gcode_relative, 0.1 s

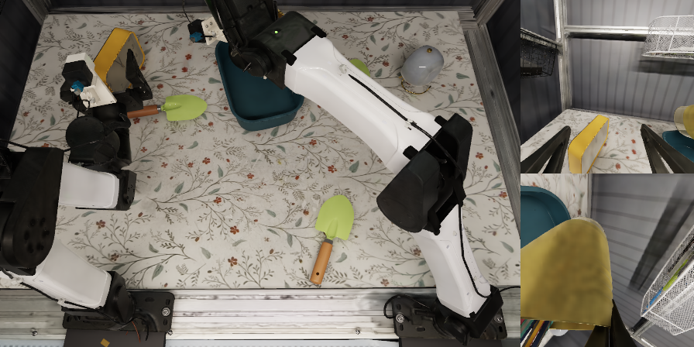R 511 49 242, 89 -8 -45, 45 17 88, 4. L 419 332 202, 97 19 18, 17 -98 8, 93. Camera 0 37 726, 37 1 -93, 2 -100 -1

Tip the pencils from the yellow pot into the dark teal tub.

T1 G91 G1 X-0.8 Y0.1 Z-1.3 A-0.2 B0.4 C0.2 S0.0
